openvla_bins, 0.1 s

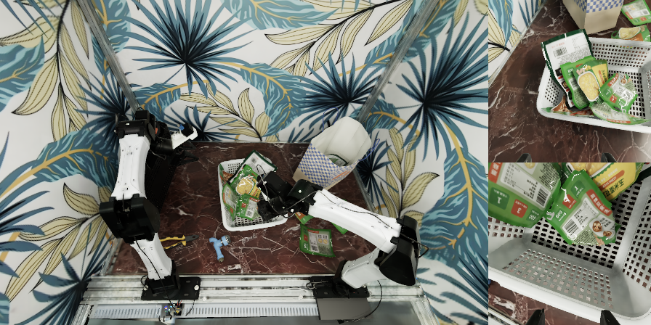R 78 175 751, -28 35 89, 88 -27 39, 40. L -186 -35 749, 74 15 66, 32 78 -54, 50. Camera 880, 2 -62 -78

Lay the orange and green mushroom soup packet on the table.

116 127 126 132 130 125 114 128 128 128 128 128 128 142
